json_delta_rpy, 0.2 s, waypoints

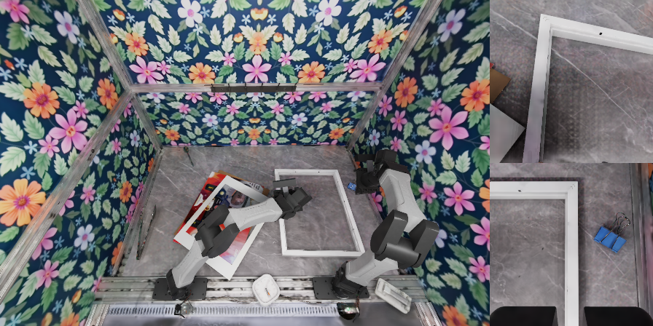R 334 -433 140, 43 -1 -91, -3 -100 0, 0. L 317 -149 64, 70 -20 -69, -1 -96 26, 58. Camera -103 47 903, 63 1 -78, 0 -100 -1

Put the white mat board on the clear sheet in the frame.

{"right": {"position": {"x": 0.1, "y": 0.0, "z": 0.0}, "rotation": {"roll": 0.0, "pitch": 0.0, "yaw": 0.1}}, "left": {"position": {"x": -3.8, "y": 13.2, "z": 12.0}, "rotation": {"roll": 2.2, "pitch": -0.5, "yaw": -0.5}}}
